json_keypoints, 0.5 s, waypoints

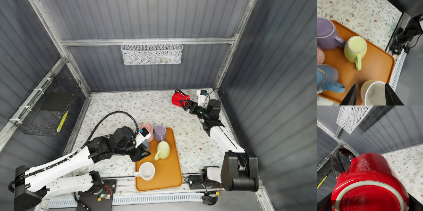R 380 -211 264, 75 65 -12, 40 -60 -69, 84. L 119 21 199, 13 -71 -69, -81 -47 34, 38. Camera -142 -37 874, 64 -2 -77, -4 -100 -1
{"right": {"points": [289.9, -288.9, 278.6, 359.0, -179.8, 299.6, 401.1, -242.6, 227.6]}, "left": {"points": [103.9, 106.5, 281.6, 95.7, 7.0, 208.9, 142.8, 34.4, 189.2]}}

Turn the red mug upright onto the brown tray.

{"right": {"points": [261.8, -207.6, 269.0, 292.2, -90.8, 298.1, 326.4, -104.0, 246.0]}, "left": {"points": [202.6, 167.5, 300.3, 186.3, 45.1, 297.8, 240.6, 52.3, 277.4]}}
